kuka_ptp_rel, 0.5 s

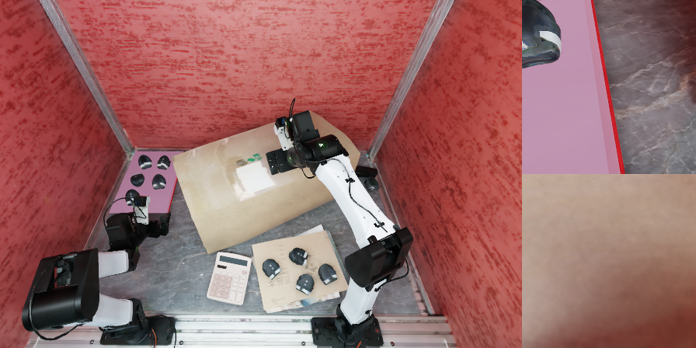R joints 24 102 113 -60 0 0, 419 -119 297, 60 25 -76, 39 -92 0, 81. L joints 13 82 17 39 19 7, 352 328 75, 90 -13 -43, -13 -99 3, 89. Camera -122 -45 878, 64 -1 -77, 0 -100 1

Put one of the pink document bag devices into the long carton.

R: PTP_REL {A1 0.00, A2 -0.39, A3 0.73, A4 0.78, A5 -0.34, A6 0.07}
R: GRIP(90.5)
L: PTP_REL {A1 4.60, A2 1.27, A3 6.01, A4 -3.16, A5 -9.37, A6 -3.14}
L: GRIP(90.3)
